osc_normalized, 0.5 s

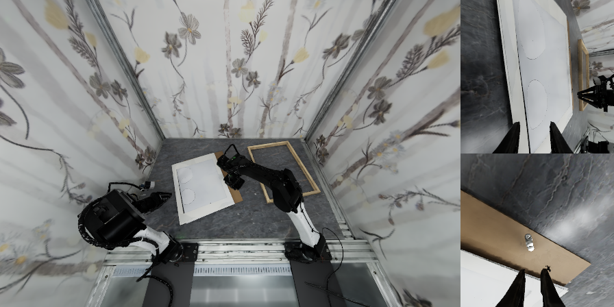R 307 31 45, -2 -1 -100, -61 -79 2, 17. L 245 387 71, 59 -62 -52, 11 -57 81, 32. Camera -55 61 802, 63 -1 -77, -1 -100 1

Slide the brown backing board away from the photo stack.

[0.103, -0.063, -0.053, 0.005, -0.004, 0.186, 0.64, 0.000, 0.000, 0.000, 0.000, 0.000, 0.000, 0.33]
